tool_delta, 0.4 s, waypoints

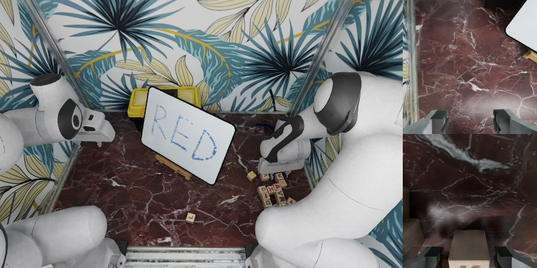R 365 858 438, 6 91 -40, 99 1 16, 46. L -389 620 439, 0 100 0, 100 0 -2, 44. Camera 882, 1 79 62, 100 -2 0

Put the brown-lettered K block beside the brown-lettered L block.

R500500500500500501456 L500500500500500500499
